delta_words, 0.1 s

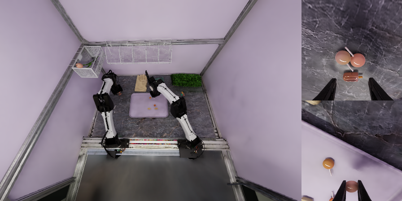R 22 806 442, -7 99 10, 89 1 46, 20. L -361 823 490, 0 100 0, 83 0 56, 51. Camera 850, -2 90 44, 100 3 0

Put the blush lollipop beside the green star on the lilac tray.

R right 2 down 32 near 3 tipnear 2 ccw 1 tipright 1 close 6 L right 1 down 22 near 4 tipnear 2 cw 1 open 1
